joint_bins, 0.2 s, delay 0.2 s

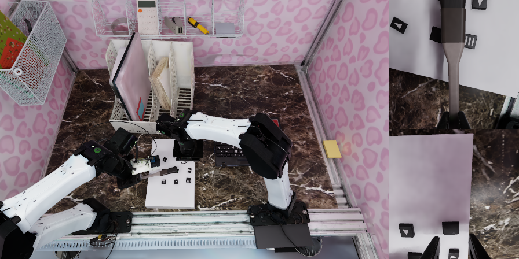R joints 55 113 84 -62 0 60, 204 -6 62, -2 -2 -100, -9 -100 2, 30. L joints -35 60 39 -58 11 42, 131 172 89, 3 -26 -96, -98 -20 2, 10. Camera -137 -27 875, 50 0 -87, -4 -100 -2

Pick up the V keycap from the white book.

128 129 125 133 128 128 84 128 128 128 128 128 128 0
